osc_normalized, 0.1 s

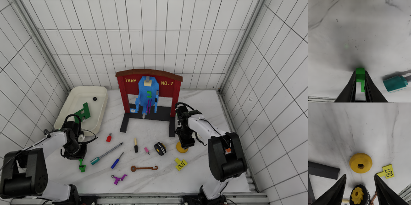R 284 -227 57, 0 0 -100, -98 -21 0, 61. L 220 335 15, 0 2 -100, 7 -100 -2, 17. Camera -120 -62 880, 64 0 -76, 0 -100 0

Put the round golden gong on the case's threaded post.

[0.001, 0.000, -0.018, -0.009, -0.007, -0.002, -0.89, 0.000, 0.000, 0.000, 0.000, 0.000, 0.000, 1.00]
